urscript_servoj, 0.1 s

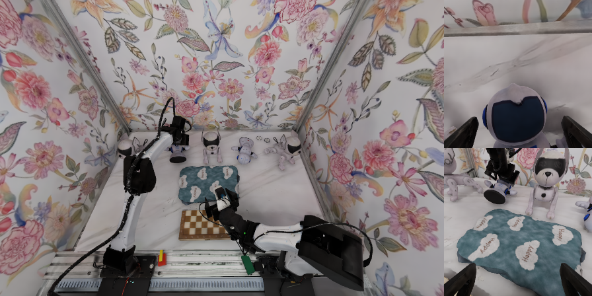R joints 63 83 21 41 36 12, 244 -35 116, 87 41 -29, 43 -90 1, 96. L joints -13 150 138 -47 -22 -12, 616 219 63, 55 25 -80, 14 -97 -21, 95. Camera -52 -59 796, 64 0 -77, 0 -100 0
servoj([1.1057, 1.4405, 0.3637, 0.7086, 0.6279, 0.2071]) # right
rq_move(2) # right
servoj([-0.2346, 2.6263, 2.4010, -0.8188, -0.3799, -0.2012]) # left
rq_move(5) # left

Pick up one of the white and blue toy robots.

rq_move(0) # right
servoj([-0.2202, 2.6606, 2.4223, -0.7947, -0.3585, -0.1867]) # left
